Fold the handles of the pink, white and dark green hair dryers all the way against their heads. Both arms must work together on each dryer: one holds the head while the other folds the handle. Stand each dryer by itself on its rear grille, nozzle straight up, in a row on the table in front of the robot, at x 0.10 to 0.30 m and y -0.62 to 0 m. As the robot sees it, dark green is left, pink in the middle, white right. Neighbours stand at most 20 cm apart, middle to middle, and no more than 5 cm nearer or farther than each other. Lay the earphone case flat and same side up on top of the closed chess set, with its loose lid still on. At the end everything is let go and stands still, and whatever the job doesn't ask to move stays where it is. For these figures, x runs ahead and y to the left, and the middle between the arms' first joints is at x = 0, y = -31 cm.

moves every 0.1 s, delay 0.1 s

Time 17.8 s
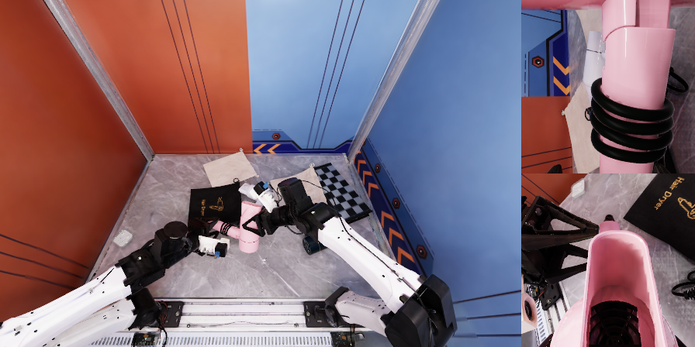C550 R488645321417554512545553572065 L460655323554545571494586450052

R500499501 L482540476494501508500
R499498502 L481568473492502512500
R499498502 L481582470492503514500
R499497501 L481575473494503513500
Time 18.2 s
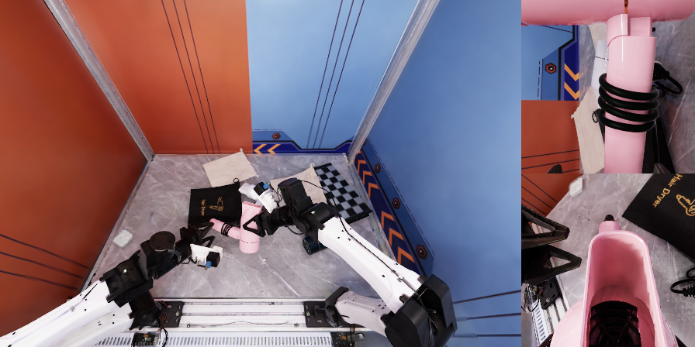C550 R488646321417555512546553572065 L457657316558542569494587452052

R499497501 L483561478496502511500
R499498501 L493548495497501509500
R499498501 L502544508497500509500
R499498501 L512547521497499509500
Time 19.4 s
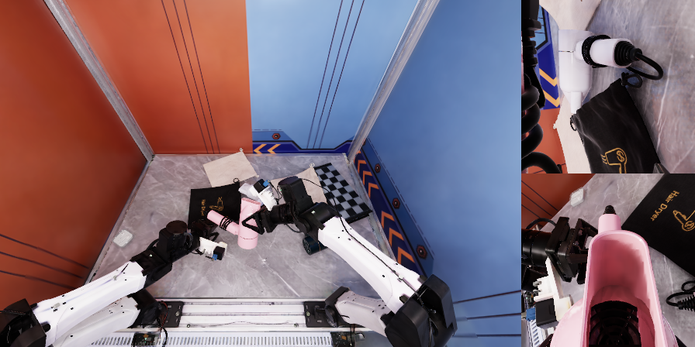C550 R487643323416552516545550574065 L458670329559549564479586453052

R503510490493498497490 L514474512504527514500
R502509489493498497490 L525477504504527513500
R501507491495498498490 L532482497503525512500
R499503494497498500490 L533494487500518510500
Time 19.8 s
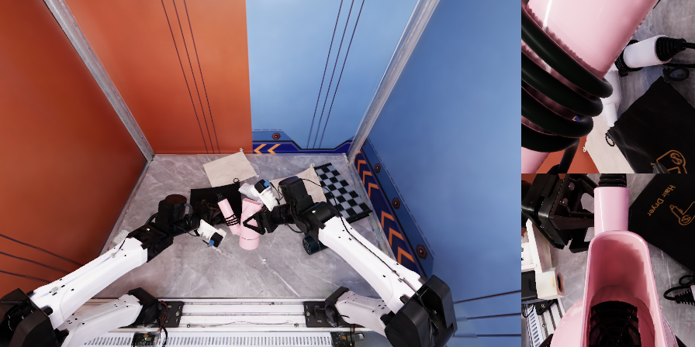C550 R489645322418555515547551572065 L463657337566552554460585466052

R497500497 L532504481497512508500
R496498499 L523512480495506506500
R496497503503499502490 L515517484494502506500
R497496505503500502490 L505521489493500506500
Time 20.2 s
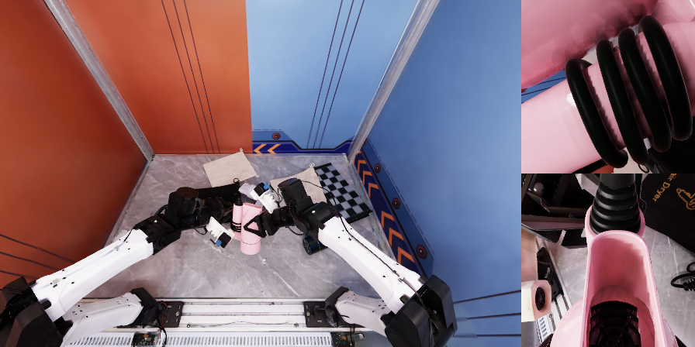C550 R489646320418557511546554571065 L473650335571552548454585476052

R497496506504500502490 L502522491493500505500
R497496506504500502490 L502521490493502505500
R497496506504500502490 L502521490493502505500
R497496505504500502490 L502521489493503505500
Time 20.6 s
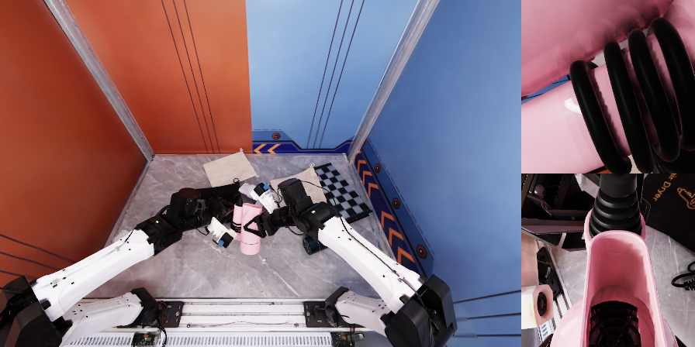C550 R489646320418556511546554571065 L474651335569553549454585475052

R498496505503500502490 L502522488493503504500
R498496504503500501490 L502521488493503504500
R498495504503500502490 L502518488494504503500
R498494504503500502490 L502516488495504503500
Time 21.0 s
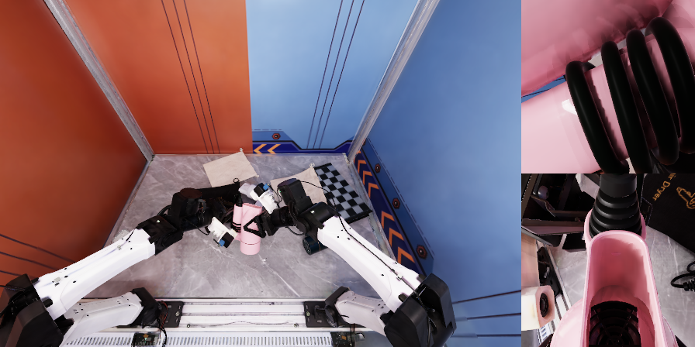C550 R489647320418557510546554571065 L473652335568554549453584473052

R498493504503500502490 L503515488495504503500
R498493504504500502490 L502514489495504503500
R498493504504500502490 L502514489495504502500
R498492504504500502490 L503513489496504502500
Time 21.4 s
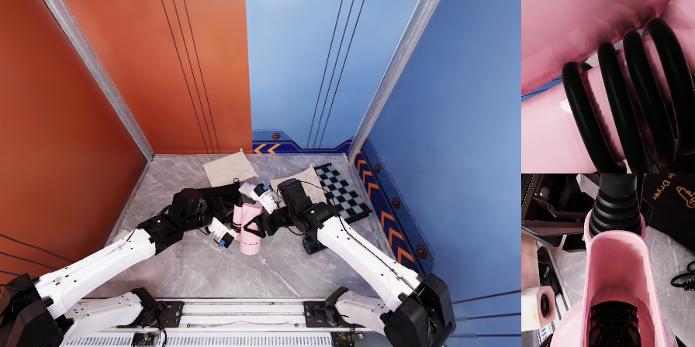C550 R489647320418557510546554570065 L473653335568555549452583472052

R498492504504500502490 L503512489496504502500
R498492504504500502490 L503512489496504502500
R498492504503500502490 L490508489496504502500
R498492504504500502490 L477504489496504502500
R498494503505502502490 L458495490497503501500
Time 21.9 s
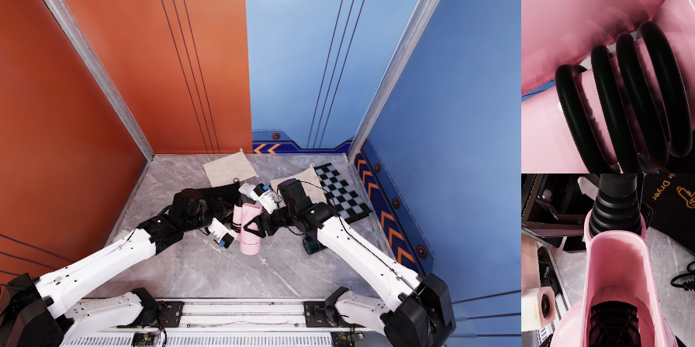C550 R489647320418556511546553571065 L473653334568556548452583471052

R499498501506503501490 L444485492
R495515490509506499490 L449470499504496498500
R492532480513509498490 L465460502507494497500
R482545476519509495490 L483447504509494495500
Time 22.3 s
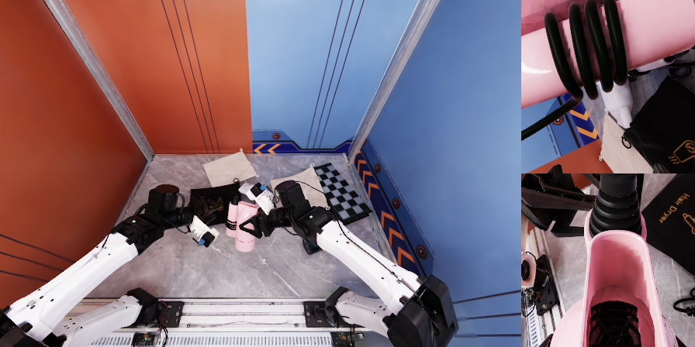C550 R484646318415550514541547579065 L460647333569554548454584471052

R475546483525509494490 L490438507510493493500
R468535504533513494490 L496440504508494492500
R465525523539516495490 L502445500505496492500
R475522536534518497490 L509457496504497493500
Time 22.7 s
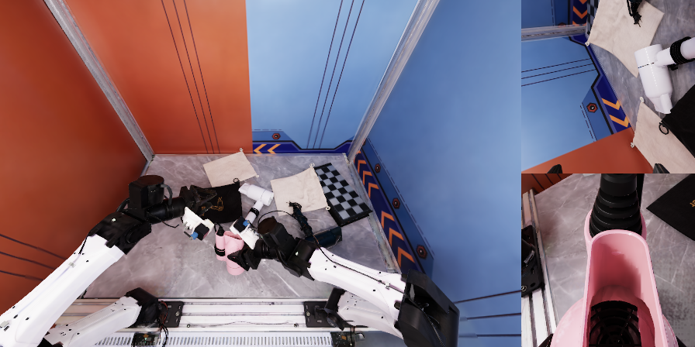C550 R473663304416551519537526589065 L460628334573543554461590481052

R488522541528519499490 L514465495503497494500
R501519537519518500490 L510477498502495495500
R507517530513515501490 L504481504503492496500
R508510522508512501490 L498485509503491496500
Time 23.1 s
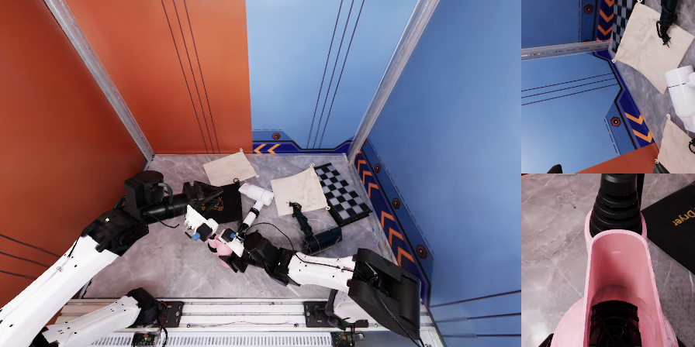C550 R466673309419547535542505591065 L468618329579537550465593486052

R508507518506510501490 L496485511504490497500
R509508516504510499490 L493486512504490497500
R511509515503510498490 L492487512504491497500
R512508514502510497490 L490489513504491498500
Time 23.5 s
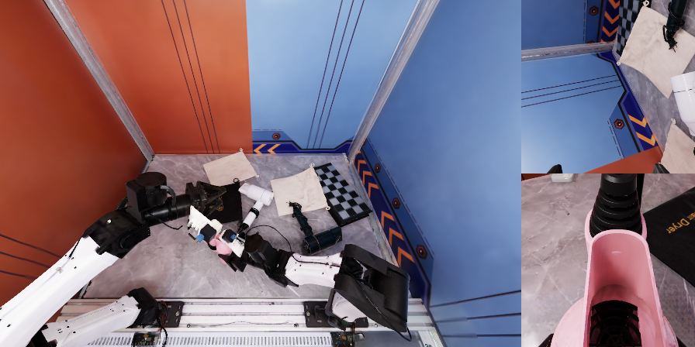C550 R465674310417542538543503590065 L471616328579535550467593486052

R513508513502510496490 L489490513503491498500
R513509513501510496490 L489491512503492498500
R513509513501510496490 L489491512503492498500
R512508513501510496490 L489491512503492499500
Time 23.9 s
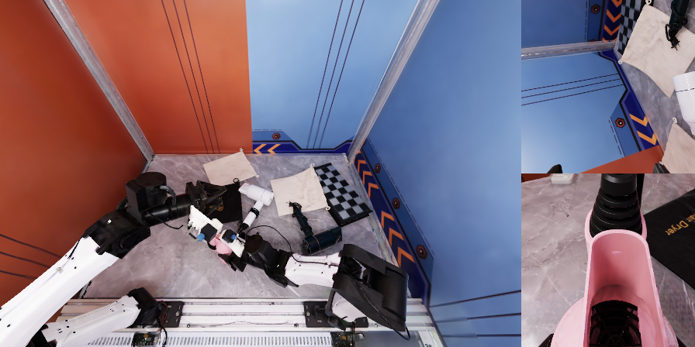C550 R465674311417541538543503590065 L471616328579535551468594486052

R512508512501510496490 L491492510503493499500
R510508510500508496490 L492493507502495499500
R509508507500506497490 L494495504502497499500
R507507505499504497490 L497496501
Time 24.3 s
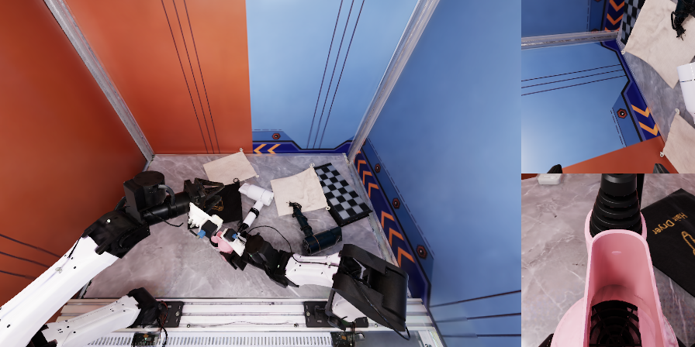C550 R466675313420541543548500588065 L469615331576533556469594486052

R505507502498503497490 L499497499
R504507501498502497490
R503507499498501497490
R503507499498500497490
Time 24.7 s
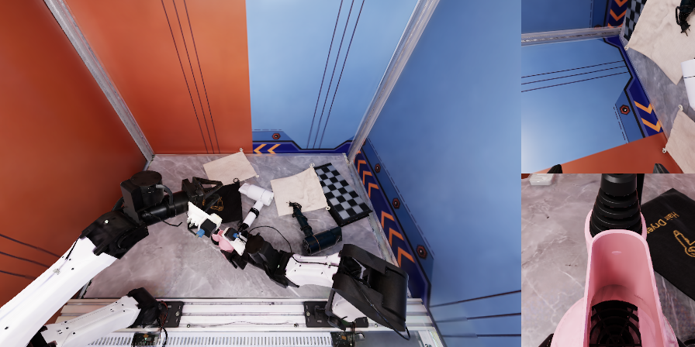C550 R467675314421541546550500587065 L469613331576532557470594487052

R503507499498500497490
R503507499498500497490
R502507498498500497490
R502507498498500497490
R502506498
R503506499
R502506499
R502506499
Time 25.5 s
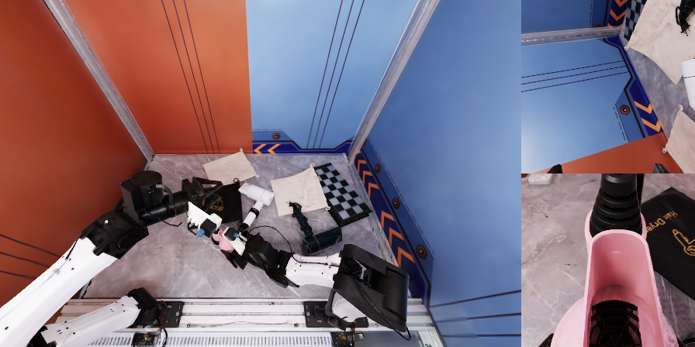C550 R467675314421541546550500586065 L469613331576532557470594487052

R502506498
R502506499
R502506498
R502506498
R502501498499500499530
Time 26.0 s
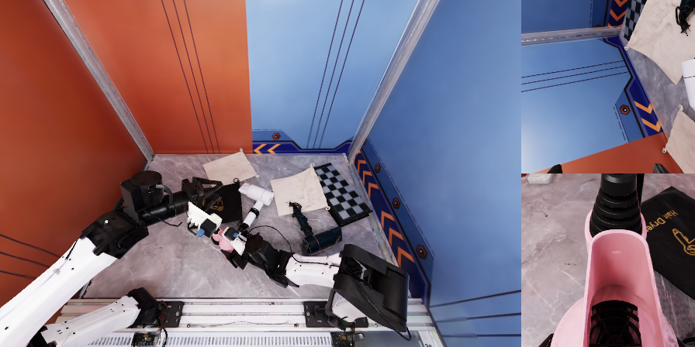C550 R467675314422542546551500586065 L469613331576532557470594487052

R502497499499500499530
R508485495499500499526 L502503496499499500500
R509463493502499503500 L504504492499498501500
R516444489504499507500 L507508487499496501500
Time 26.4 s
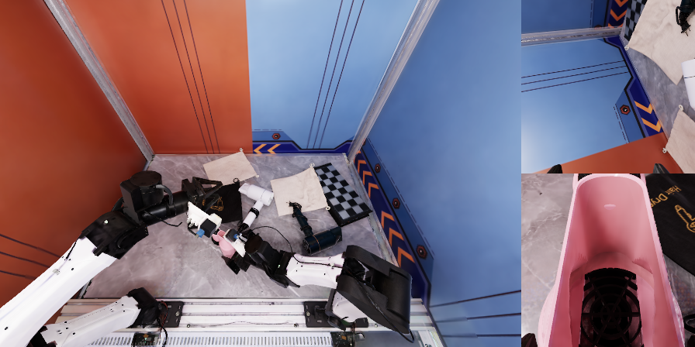C550 R471677312425549545551500586093 L469613330576532557470595487052

R521441486504499507500 L509514484499494502500
R533455489501501502500 L511521483499492501500
R541472493497504496500 L512522484500490501500
R549494507490509488500 L514522487501490499500
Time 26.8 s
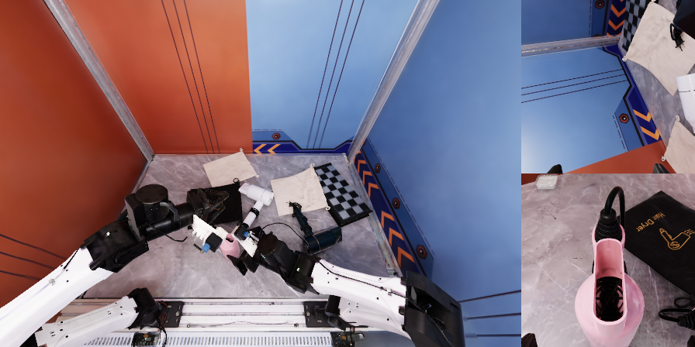C550 R479661308424545546552500585093 L474616322576532556469594488052

R552506518485513484500 L516520490502490498500
R552509528480516481500 L518521492503490496500
R551509529477516481500 L521521492504491495500
R547506532474515481500 L525522491504492494500
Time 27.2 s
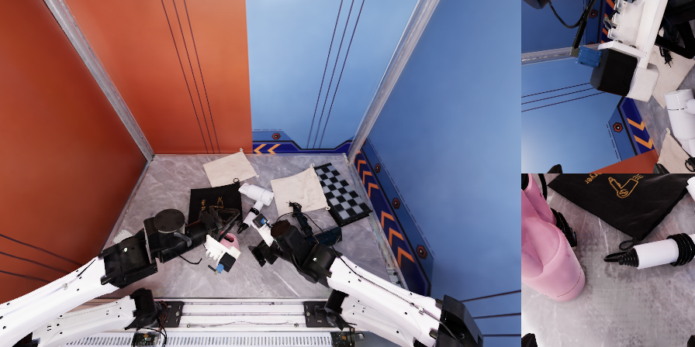C550 R498664317445566551568501573093 L482625313576532557469594489052

R545505533472514482500 L529523491504492494500
R544502536471513483500 L531528489504492494500
R544500538471512484500 L532530488504493493500
R544498538472511485500 L531532489504492493500
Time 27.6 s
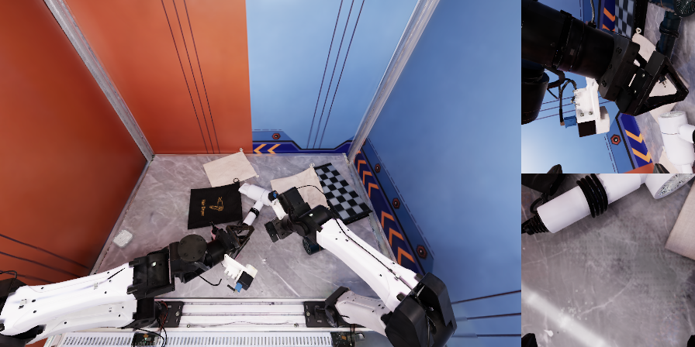C550 R515666331473589536585504552093 L492636306576530557470595491052

R545497536473510486500 L530531491504491492500
R544497528475507487500 L526528493504491492500
R543497521476506488500 L521526495503490493500
R536497511480503490500 L515520498503491493500
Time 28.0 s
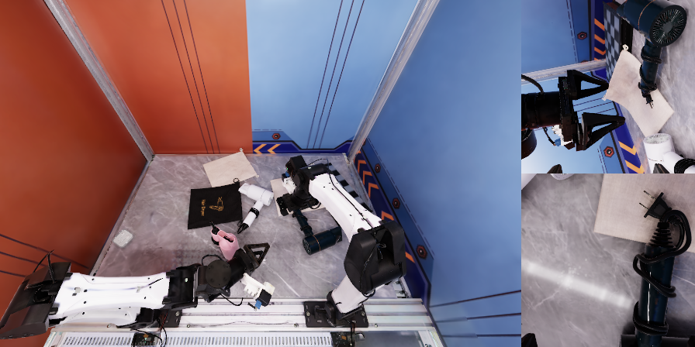C550 R530666345493599511593503536093 L503650300575528560470595494052

R531497506483502491500 L511516500502491493500
R518498500489499495500 L504508503502492494500
R508498499494497497500 L500502504501494495500
R502499500498496500500 L497499504501495496500
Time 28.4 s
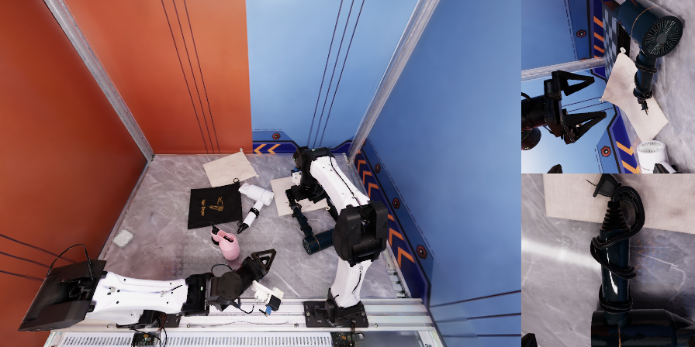C550 R539665348502600495596499529093 L507656299574524563473596494052

R499499504501496501500 L496501503500496498500
R497499508502496502500 L496504503500496500500
R497499509503496502500 L496506502500497500500
R497500508503497502500 L497506502
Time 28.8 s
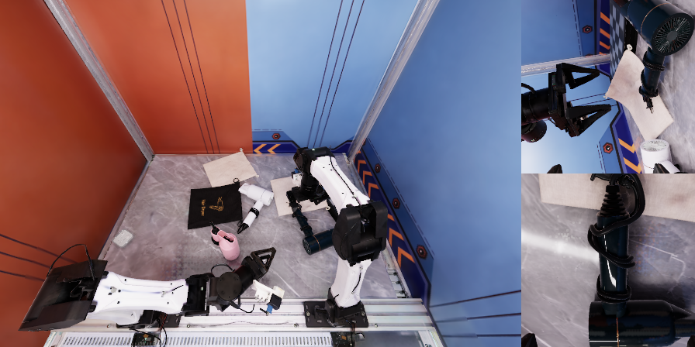C550 R540665347503600492595499531093 L507654299573522565476597494052

R498501506 L498505501
R498502505 L500503500
R498501505
R499501503
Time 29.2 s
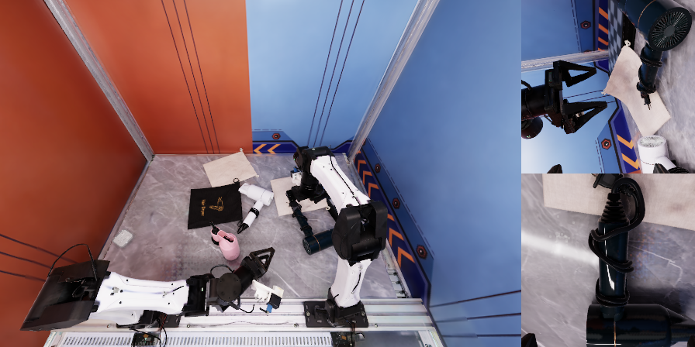C550 R540664348503600494594499533093 L506655300572522566476597494052

R499501502
hold
hold
hold
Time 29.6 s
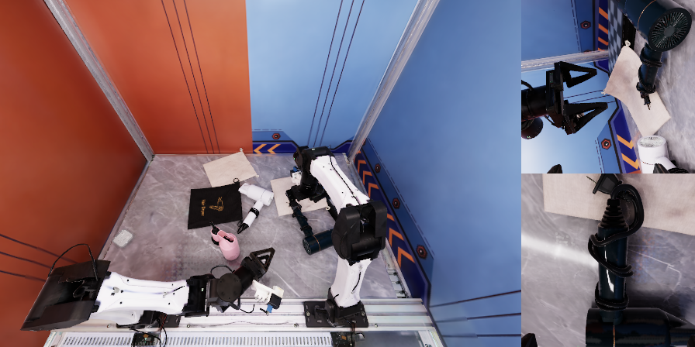C550 R539665349503600495594499533093 L506656300572522566476597494052

hold
R500519500499500500479
R500538502499500500479
R501558500499500500488
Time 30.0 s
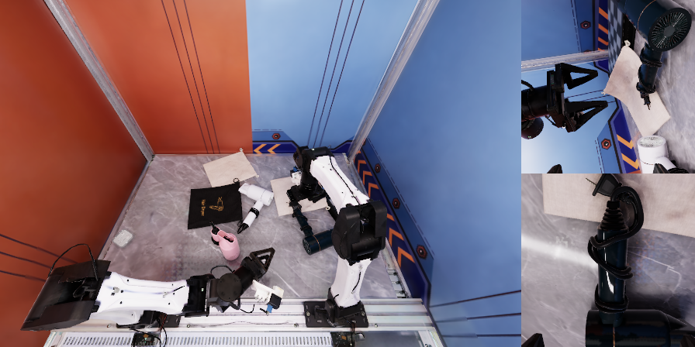C550 R539667349503600495594499533079 L506656300572522566476597494052

R501567501
R500560504
R499549508504500501500
R498533509505500501500
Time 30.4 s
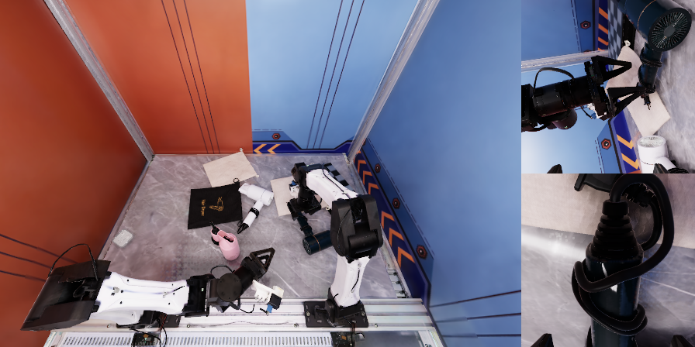C550 R540686347504599491594500533073 L506656300572522566476597494052

R498524507504499501500
R499515503
R500512500
R500508498
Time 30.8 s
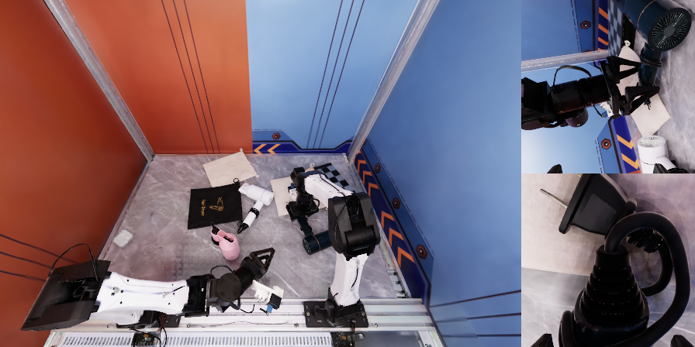C550 R540693349503600495594499533073 L506656300572522566476597494052

R501506496
R501506495
R501505494
R501505493
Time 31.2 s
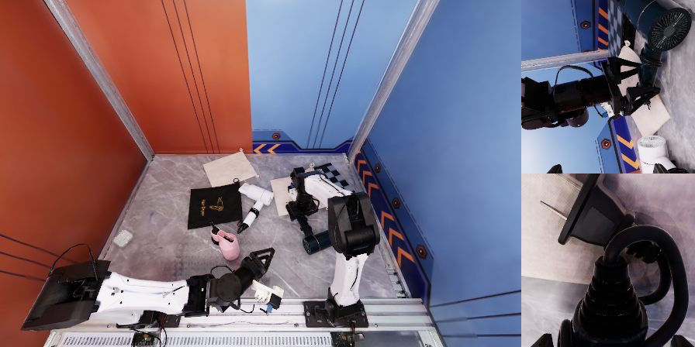C550 R540693350502600496594499533073 L506656300572522566476597494052

R501504494
R500503496
hold
hold
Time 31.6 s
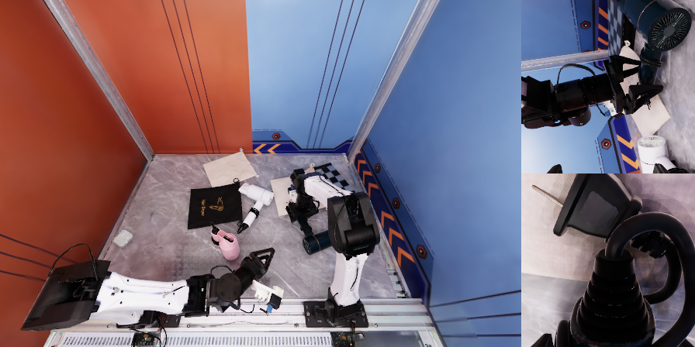C550 R540694348503600495594499534073 L506656300572522566476597494052

hold
hold
R500500500500500500460
R500500500500500500460
R500500500500500500460
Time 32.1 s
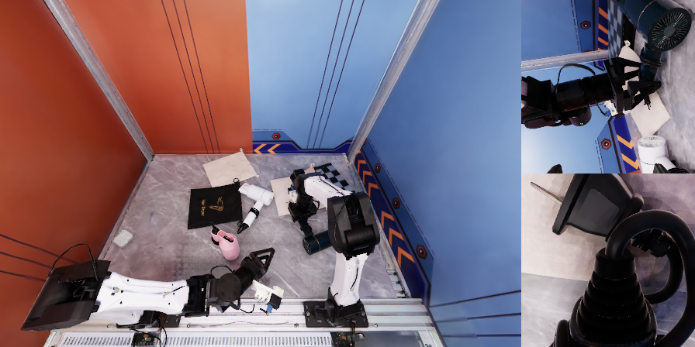C550 R540695348503600494594499534044 L506656300572522566476597494052

R500500500500500500467
R500500500500500500468
R500500500500500500468
R500500500500500500468
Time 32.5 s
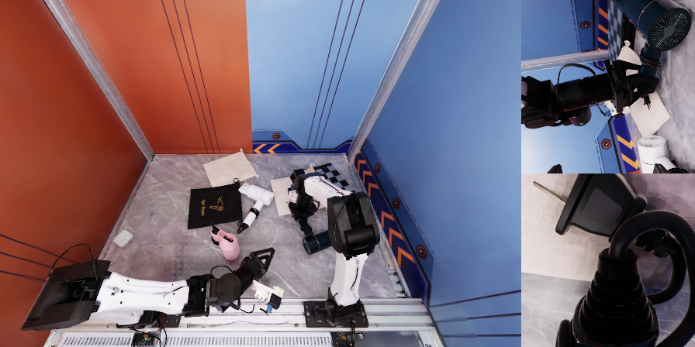C550 R540695348502600494594500534034 L506656300572522566476597494052

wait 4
R500486500
R500473500
R500451500
R501430500
R503432492499512500490
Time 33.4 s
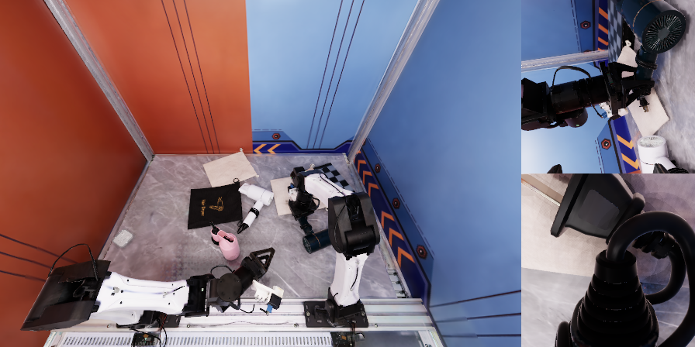C550 R539690350501600494594501534033 L506656300572522566476597494052

R506441480497523501490
R508458469494533501490
R508468468492538502490
R505474473494541502490
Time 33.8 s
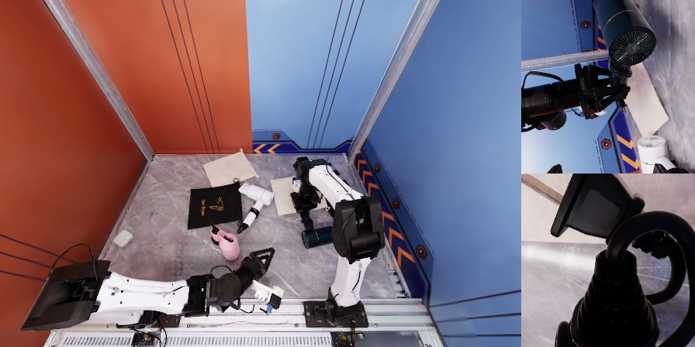C550 R540678349499600493599502517033 L506656300572522566476597494052

R504478474494542502490
R503480474494543502490
R502480474494543502490
R502479475495544502490
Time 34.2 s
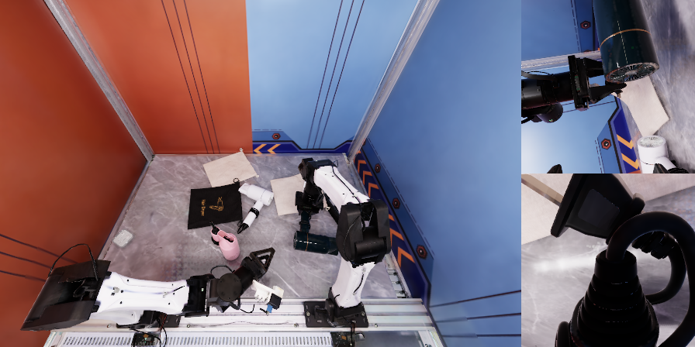C550 R541677345495599489598503479033 L506656300572522566476597494052

R501478475495544502490
R500478477495544503490
R500479478496544503490
R499480480496544504490
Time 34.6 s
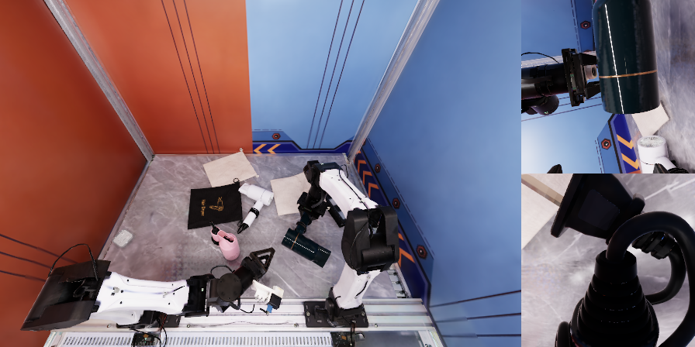C550 R543675340491599489582501443033 L506656300572522566476597494052

R498481482496544504490
R497482486497542504490
R496483488497539505490
R496484490498533505490
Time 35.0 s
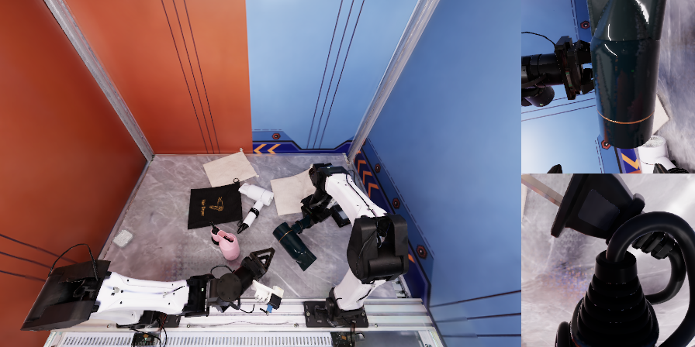C550 R544674336487598489555498416033 L506656300572522566476597494052

R495484492498529505490
R495484494500520505490
R494484495501513505490
R494485496501508505490
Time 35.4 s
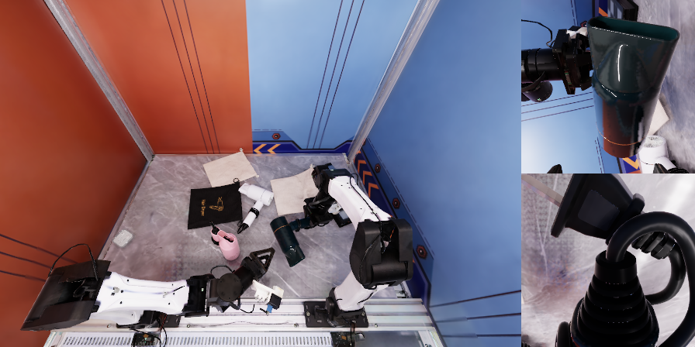C550 R545674335484598490534496406033 L506656300572522566476597494052

R494485496502506505490
R494485496502504505490
R495486496502503504490
R496491496500502503490
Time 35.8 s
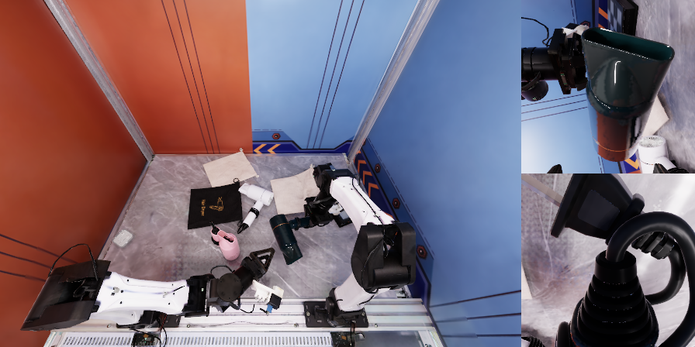C550 R544672335481598493529498404033 L506656300572522566476597494052

R498496497
R499499498
hold
hold
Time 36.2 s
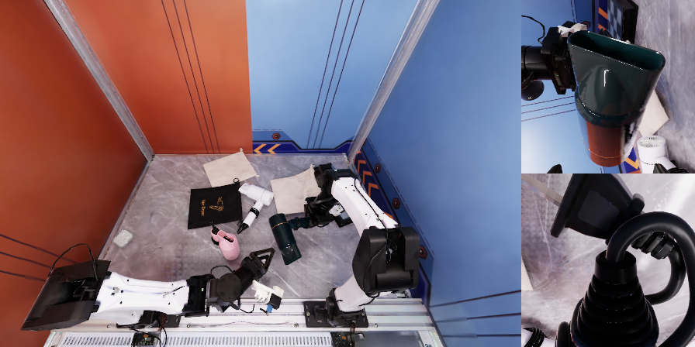C550 R543670333479597492528498404033 L506656300572522566476597494052

R500499502
R500500502
R500500502
R500499502
R500500502
R500500502
hold
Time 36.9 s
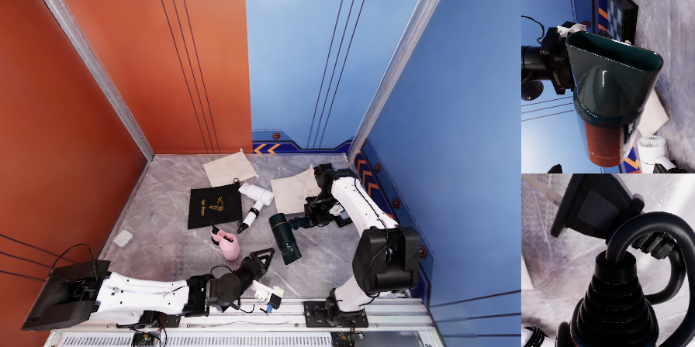C550 R543670334479597492528498404033 L506656300572522566476597494052

hold
L515505514500499501540
L530510528501499501540
L537510534501499500522
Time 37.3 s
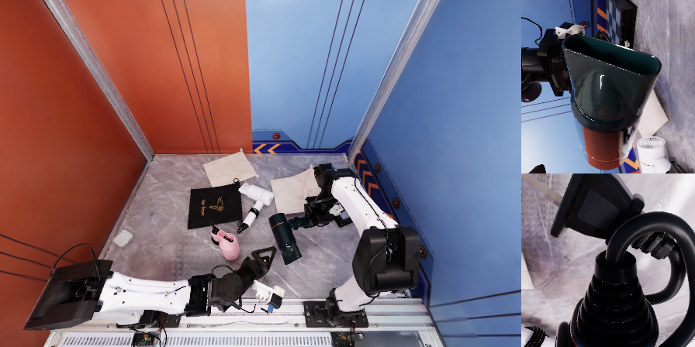C550 R543670334479597492528499404033 L509657301571523567475596494081

L534505533
L525495520501502496500
L519490512501502495500
L511491505501502495500
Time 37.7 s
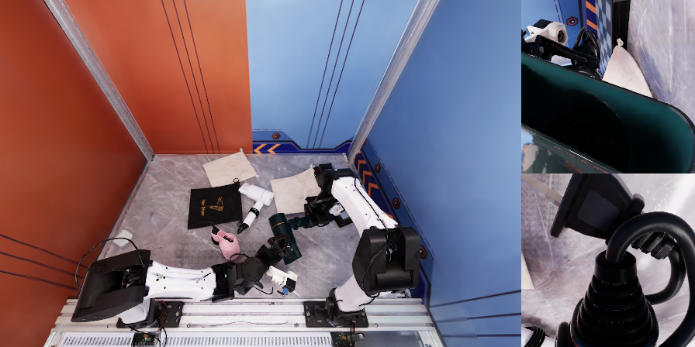C550 R543670334479597492528498404033 L518662311569525568472596493092

L506493503501502496500
L503495503
L501495503
L501495503
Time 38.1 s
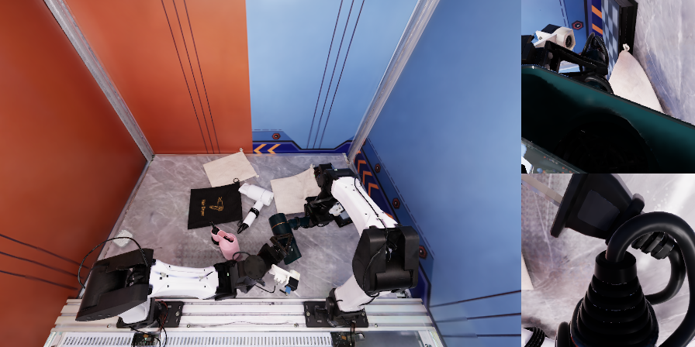C550 R543670334479597492528498404033 L520661311570524567473596494092

L501496503
L501497503
L500498501
hold
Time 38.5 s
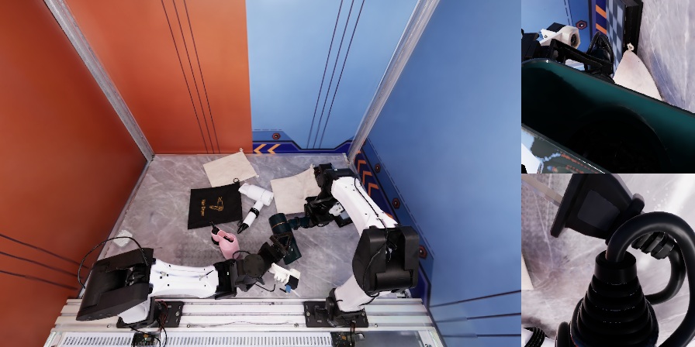C550 R543670334479597492528498404033 L520660312571522567475597494092

hold
hold
L500501500500500501460
L500501500500500501460
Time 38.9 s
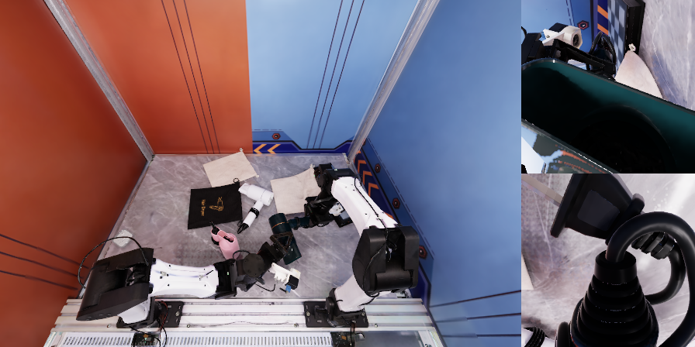C550 R543670334479597492528498404033 L520660312571522567476597495083

L500501500500500501460
L500499500500500500460
L500499500500500500460
L500499500500500500460
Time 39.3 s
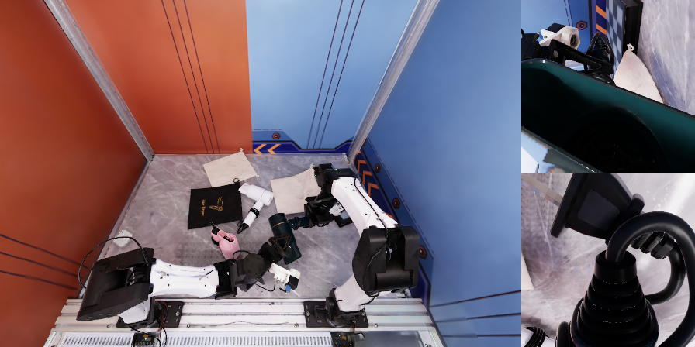C550 R543670334479597492528498404033 L520660312571522567475597495064

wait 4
R501500500500500499520
R501500500500500499520
R501500500500500499518
R502502499 L501491501501499496490
